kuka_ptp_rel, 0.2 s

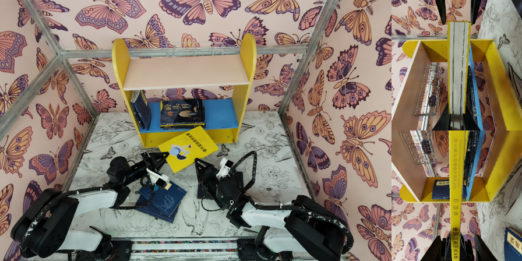R joints 53 73 17 56 21 89, 266 -56 199, 85 52 0, 0 -1 -100, 40. L joints -24 81 23 58 33 92, 303 70 202, 55 -84 0, 2 1 -100, 12. Camera -130 -55 882, 64 0 -77, -1 -100 -1

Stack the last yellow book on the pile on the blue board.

R: PTP_REL {A1 -0.57, A2 1.26, A3 0.65, A4 0.56, A5 -0.58, A6 0.09}
R: GRIP(39.1)
L: GRIP(0.0)
